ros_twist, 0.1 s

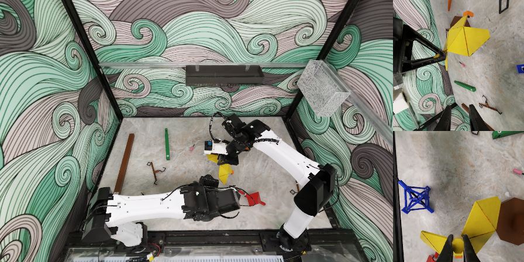R 270 -33 202, 0 44 -90, 100 -6 -3, 12. L 176 23 228, 82 -11 -57, -54 19 -82, 24. Camera -135 75 876, 65 -1 -76, -1 -100 1

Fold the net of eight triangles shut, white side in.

right_twist: {linear: {x: -0.018, y: 0.050, z: 0.038}, angular: {x: 0.18, y: 0.07, z: -0.07}}
right_gripper: {position: 0.000}
left_twist: {linear: {x: 0.025, y: -0.003, z: 0.001}, angular: {x: -0.01, y: -0.05, z: -0.09}}
left_gripper: {position: 0.025}
